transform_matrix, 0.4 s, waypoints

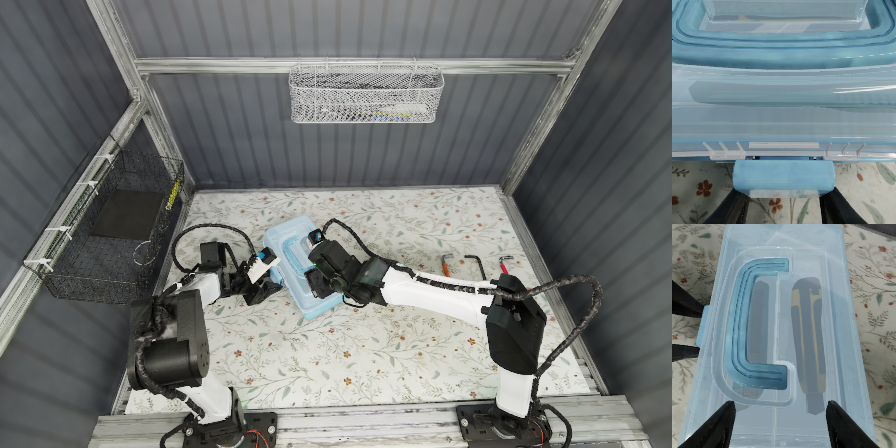R 323 100 144, 59 36 -72, 51 -86 -1, 61. L 345 235 67, 40 -68 -61, -86 -50 0, 46. Camera -120 84 879, 63 -3 -77, -4 -100 1
right matrix: 0.624 0.508 0.594 0.323 0.356 -0.861 0.363 0.100 0.696 -0.015 -0.718 0.144; gripper: 0.061
left matrix: 0.305 -0.865 0.399 0.345 -0.533 -0.502 -0.682 0.235 0.790 -0.004 -0.614 0.067; gripper: 0.046

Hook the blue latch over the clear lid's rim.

right matrix: 0.635 0.521 0.570 0.317 0.396 -0.854 0.339 0.095 0.663 0.010 -0.748 0.134
left matrix: 0.346 -0.855 0.385 0.344 -0.565 -0.518 -0.642 0.233 0.749 0.005 -0.663 0.053; gripper: 0.036
